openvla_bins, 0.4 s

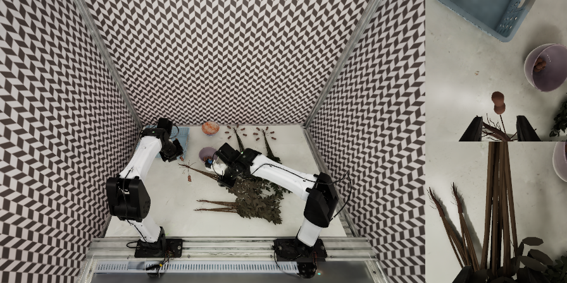R 48 178 806, -30 49 82, 37 -73 57, 51. L -171 73 864, 22 39 89, 84 -54 3, 33. Camera 888, -2 -63 -78

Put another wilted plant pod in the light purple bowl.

128 128 128 128 128 128 127 133 139 152 128 128 128 92
